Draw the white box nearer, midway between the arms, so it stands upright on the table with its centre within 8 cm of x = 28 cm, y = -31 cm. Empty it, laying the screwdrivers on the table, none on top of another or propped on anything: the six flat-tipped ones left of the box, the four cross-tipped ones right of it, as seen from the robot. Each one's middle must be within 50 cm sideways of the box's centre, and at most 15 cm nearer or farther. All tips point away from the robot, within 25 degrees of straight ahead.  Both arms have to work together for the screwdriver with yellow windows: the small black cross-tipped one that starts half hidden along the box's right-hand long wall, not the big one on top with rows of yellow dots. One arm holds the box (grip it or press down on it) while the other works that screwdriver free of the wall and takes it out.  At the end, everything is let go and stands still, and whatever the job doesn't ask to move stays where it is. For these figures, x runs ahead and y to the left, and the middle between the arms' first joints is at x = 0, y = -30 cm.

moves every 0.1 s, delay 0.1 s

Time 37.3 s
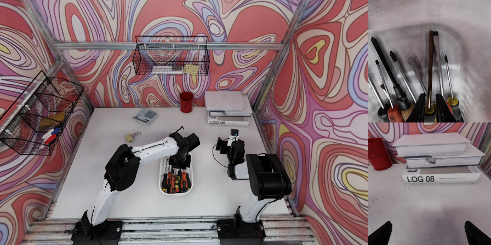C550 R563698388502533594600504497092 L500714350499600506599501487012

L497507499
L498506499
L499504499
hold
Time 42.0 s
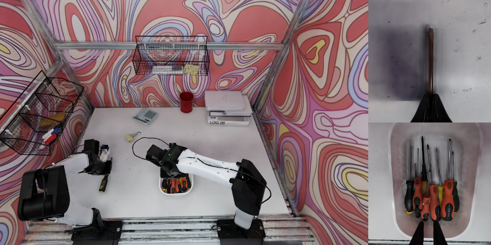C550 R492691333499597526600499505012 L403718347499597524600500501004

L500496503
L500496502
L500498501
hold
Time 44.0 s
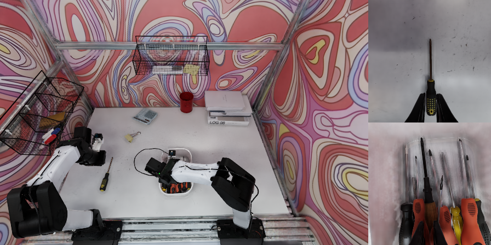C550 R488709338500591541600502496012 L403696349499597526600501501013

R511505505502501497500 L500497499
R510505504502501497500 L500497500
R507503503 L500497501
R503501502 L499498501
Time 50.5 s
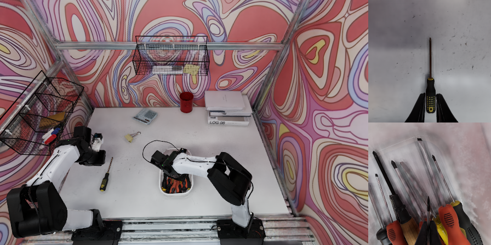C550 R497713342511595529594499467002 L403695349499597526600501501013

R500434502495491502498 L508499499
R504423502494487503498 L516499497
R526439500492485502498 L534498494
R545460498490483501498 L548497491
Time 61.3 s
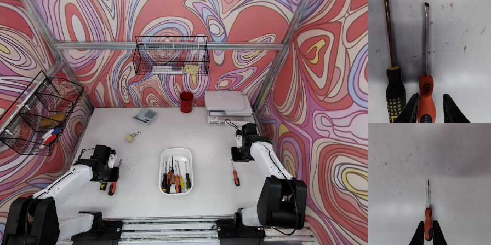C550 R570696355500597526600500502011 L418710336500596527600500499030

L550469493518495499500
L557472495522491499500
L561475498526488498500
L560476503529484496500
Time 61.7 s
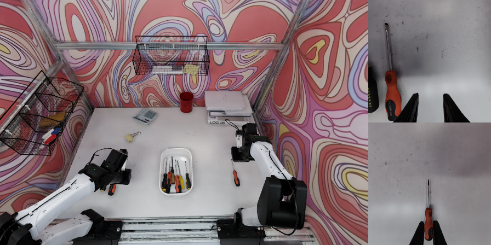C550 R570696355500597526600500502011 L442700332506589545599499489030

L559476508531481495500
L561475513532481494500
L557473516530482492500
L551474516528484491500
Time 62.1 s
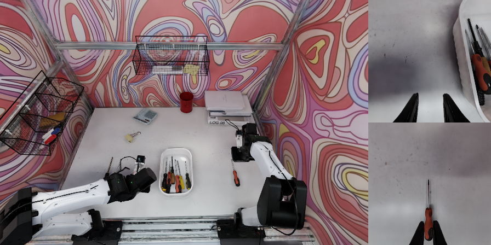C550 R570696355500597526600500502011 L463697330503576564600502493030

L536478514522486492500
L525483512517488494500
L511486510512491496500
L504489508509493497500
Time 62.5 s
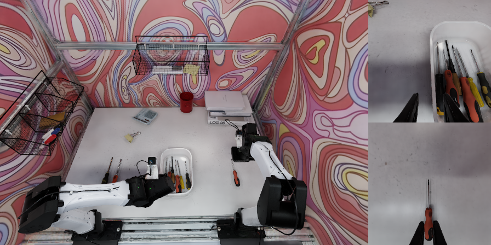C550 R570696355500597526600500502011 L473694333502567574600497500030

L499491506507495498500
L499493504506496499500
L500493504505497500500
L499494503505497500500
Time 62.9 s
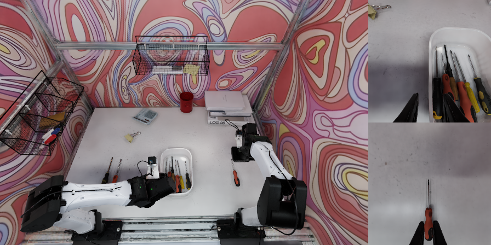C550 R570696355500597526600500502011 L474693334500564577600495504030

L500495502504498500500
L500497501
hold
hold
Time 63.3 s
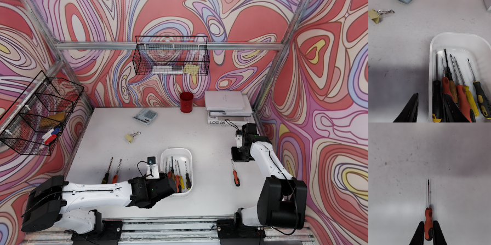C550 R570696355500597526600500502011 L474692334499561579600495505030

hold
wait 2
R494499498 L500505502
R487499497 L501510504
R470498492499500500500 L501520508
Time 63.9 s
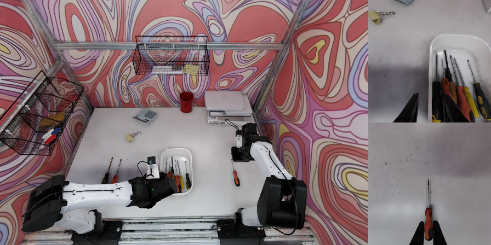C550 R569696356499597526600500502011 L474692335499561579600494506030

R456496488 L501529511499502501500
R441495481498501499500 L498534512499502502500
R435493476497504499500 L500533511498503501500
R432493474497506499500 L503525507498503499500
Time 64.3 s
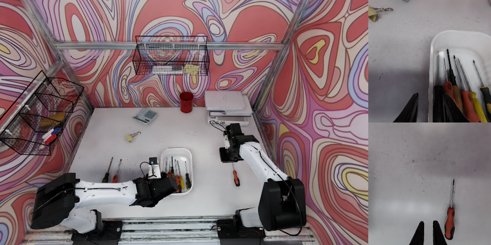C550 R549695352496597524599501510011 L474700338497560580600496506030

R433492476497508499500 L503518505498503499500
R434490480499509498510 L502511502498503499500
R434492482499509498510 L500509500498503500500
R442494483499509497506 L498509499498502501500
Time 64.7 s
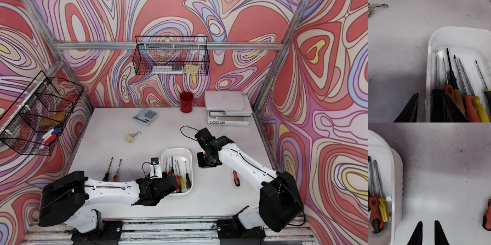C550 R526693345495598522599502512017 L475702340499560580600494506030

R450494486499510497500 L497509498497502501500
R467495490500509497500 L496510498497502502500
R480496493500508497500 L496509498497502502500
R495497496501507497500 L496508498497502502500
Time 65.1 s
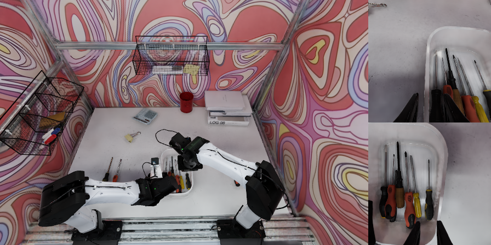C550 R507692341495598520599503510020 L475703340500560580600494505030

R502498499501505496500 L498505499
R505498500501504496500 L499502499499501500470
R505498500501502496500 L500501500500500500470
R505498500501501497500 L500500500500500500489
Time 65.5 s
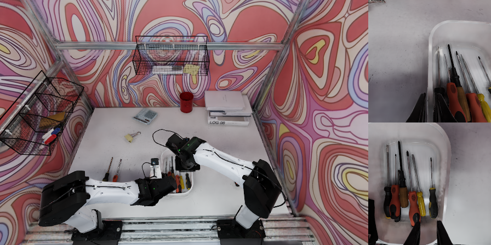C550 R506692340496598519600503505020 L475704339500562579600495503009

R505498500502501497500 L500499500500500500495
R504498500501501497500 L500499500500500500495
R502498500 L500500500500500500495
hold
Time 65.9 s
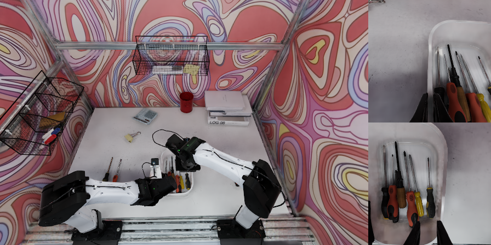C550 R507691340499598520600500504020 L475704339500562579600495503006

hold
hold
hold
hold
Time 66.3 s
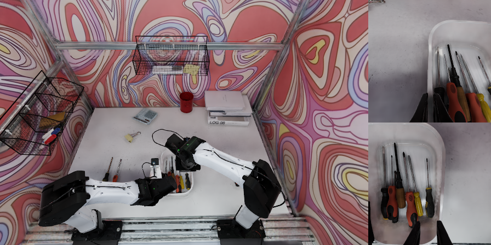C550 R507691340500598521600499504020 L475704339500562579600495503006

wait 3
R498505500499499497500
R496510501497498493500
R492522502493496485500
R491530502490495479500
R497539502490495479500
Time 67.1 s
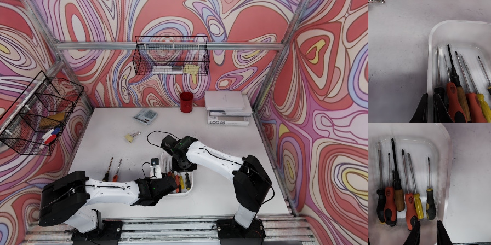C550 R504695341508598516599491507020 L475704339500562579600495503006

R506542500491495481500
R514537499494497487500
R514532501497498493500
R512523502499498497500
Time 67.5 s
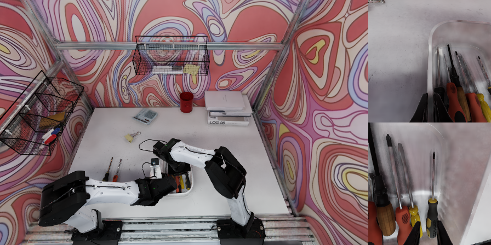C550 R503709341524597508596475511020 L475704339500562579600495503006

R511519501
R509513500
R508510499499499497500
R509508498498499497500
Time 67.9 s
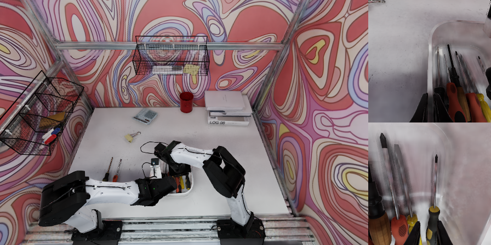C550 R504712342524597510596475512020 L475704339500562579600495503006

R510508497498499497500
R510507497498500497500
R510507497498499497500
R509505497498499497500
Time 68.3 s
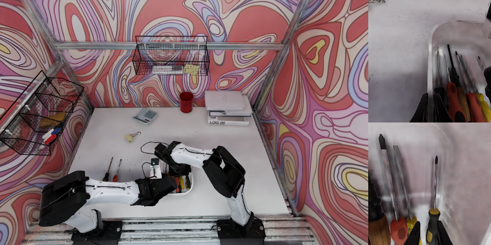C550 R504713342524597510596475512020 L475704339500562579600495503006

R506504498
R503502498
R502501499
hold
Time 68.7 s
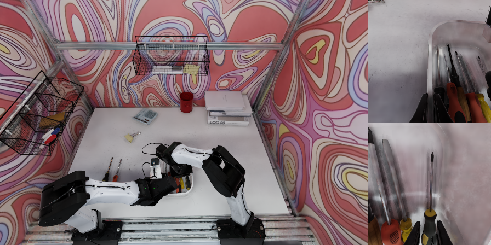C550 R506714342526596509595473513020 L475704339500562579600495503006

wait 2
R501500499
R502502499
R503503500
R503506501
R502509502
R501509502
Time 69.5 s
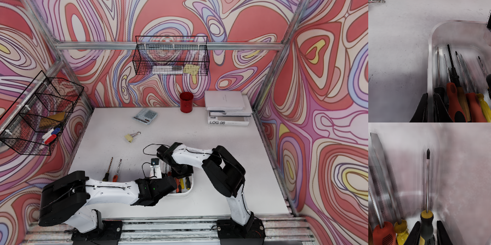C550 R507716341527596508595472514020 L475704339500562579600495503006

R500508503
R498505503
R498502503
R498500502
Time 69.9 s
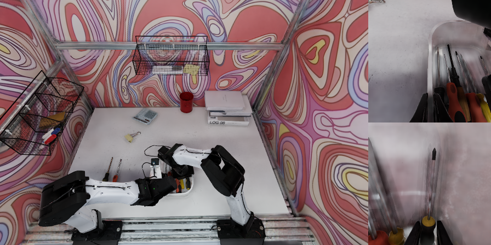C550 R508718341527596508595472514020 L475704339500562579600495503006

R498500502
R498500502
R498500502
R498500502
R498500502
R498500502
R498500502
R498500502
R498500502501501501479
R498500502501501501479
R499500501500501501484
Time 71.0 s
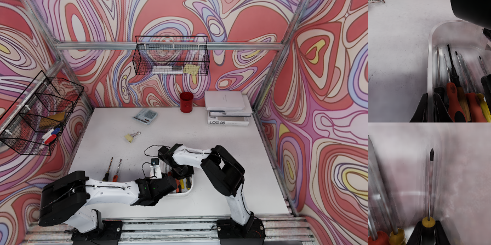C550 R508718341527596508595472514016 L475704339500562579600495503006

R499500502500500501484
R499500501500500501484
R498495502
R497490502
R493471502501501502490
R490453502501502503490
R487429502501502506490
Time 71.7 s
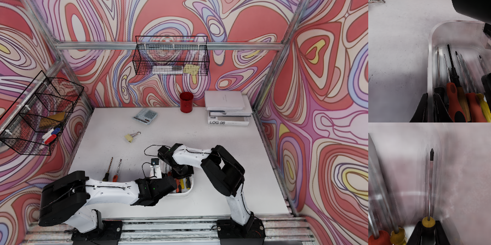C550 R507717342526596509595473514016 L475704339500562579600495503006

R487412499501503508490
R506418494501504509490
R524432490500505509490
R555465487498505508490
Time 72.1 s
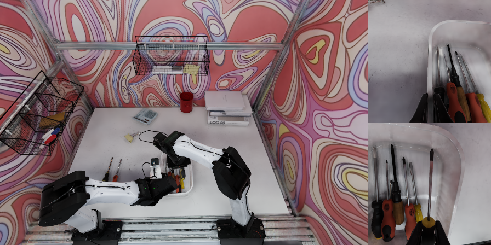C550 R503693346515598515598484509016 L475704339500562579600495503006

R573490489497505509490
R581509491497502509490
R573514499500500511490
R565517505503497511490
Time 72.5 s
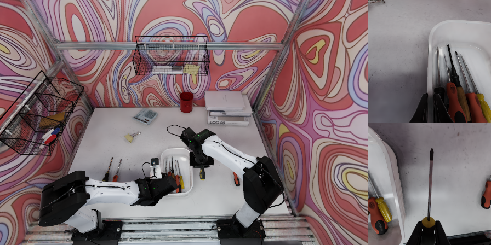C550 R532695343511599509599489498016 L475704339500562579600495503006

R561519507505494511490
R554523508505493509490
R547525508506491508490
R527527510506490507490 L500499500500500500523
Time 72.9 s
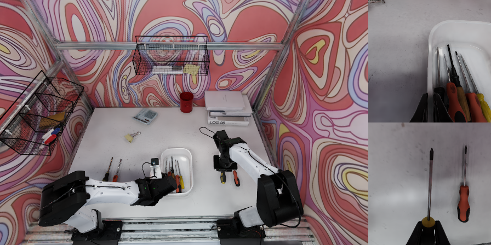C550 R556705343506599508600494494016 L475704339500562579600495503006

R511529510506491506490 L500500500500500500523
R498523512506491505490 L500494500500500500517
R493521511505493505490 L500489500
R493512510504496504490 L502480499498499500500
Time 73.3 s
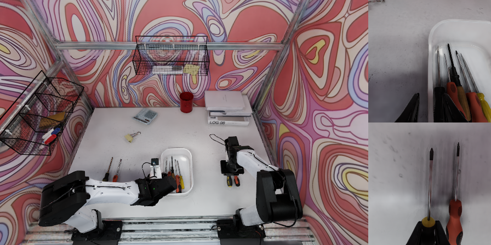C550 R560714343504599510600496499016 L474705339500562578600496503028

R493506508503497504490 L507470499495500498500
R494500506503498503490 L514464498487500498500
R494499503502498503490 L515465494480499499500
R494498501500499503490 L518476489470500501500
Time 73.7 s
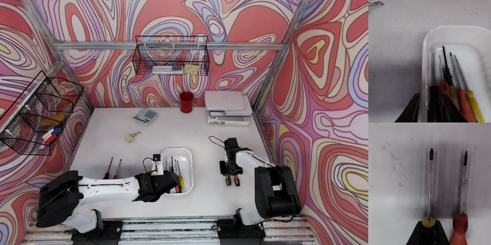C550 R560717345503599513600497501016 L478697340501567574600496503028

R494498500500499503490 L517490482462500505500
R494497500500499503490 L513504478459501508500
R494497500500499503490 L509509474460501508500
R495497500 L502508474467501507500
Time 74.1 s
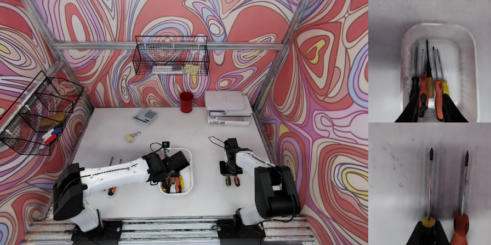C550 R560718345502599513600498501016 L488689340502586551600495503028

R496497500 L499505476474501505500
R498497501 L496503481483500504500
R499497502 L496502487490500503500
R500497502 L496501491495500503500
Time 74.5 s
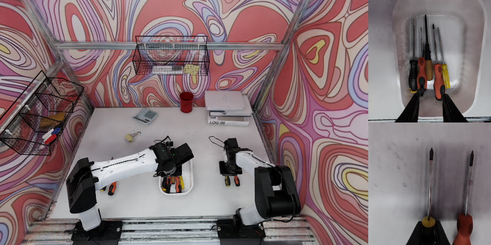C550 R559718345500599513600500501016 L489691335500596530600499503028

R500497502 L498501495497500502500
R500497502 L499500498
R500497503
R500497503
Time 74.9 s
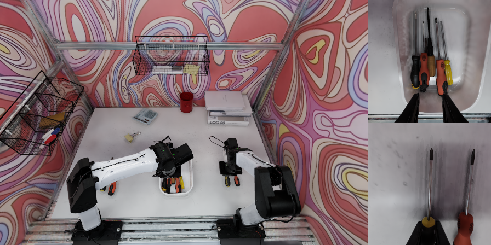C550 R559718345500599513600500501016 L489691334498596526600501503028

R500498502
hold
hold
hold
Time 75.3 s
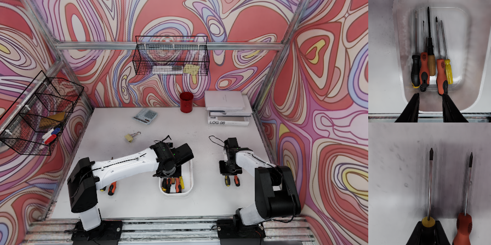C550 R559717346500599514600500501016 L489691334498597526600502503028

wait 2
R501500500500500500514 L499506498497499502506
R501500500500500500509 L498512496493499503506
R500495500500500500508 L495527492487499507500
R500491500 L491539489482498509500
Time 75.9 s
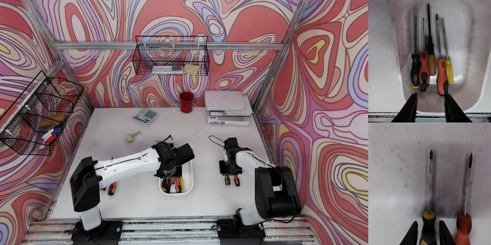C550 R559717346500599514600500501025 L489694333495598521600505503033

R500477500501500500500 L489543490484499508500
R500466500502500500500 L490541491487500506500
R500456499505500500500 L492530493492501503500
R501453496507500499500 L495525495496501501500
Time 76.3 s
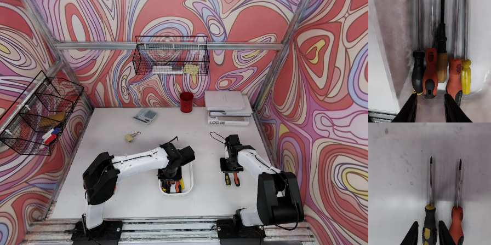C550 R559707348499598519600501501025 L486706331486599507599513504033

R501463493505500499500 L497518497
R501473493504500499500 L498514498
R500489494 L499510499
R500498495 L498508499
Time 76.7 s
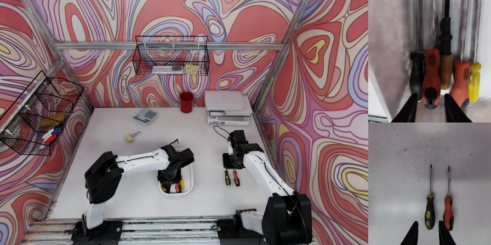C550 R559695347498596527600501501025 L486709331487599506599513504033

R500501498 L497507498
L496507497
L495507497
L496506498
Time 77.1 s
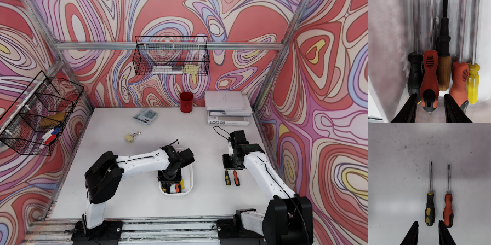C550 R559695346498597526600501502025 L485711331487599506599513504033

L498503499
hold
hold
hold
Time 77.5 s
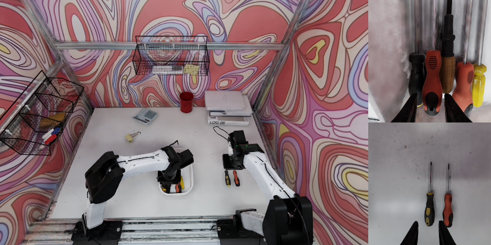C550 R559695346499597526600500502025 L485711331487599505599513503033

L500500499500500500467
L500499500500500500467
L500499500500500500477
L500499500500500500477
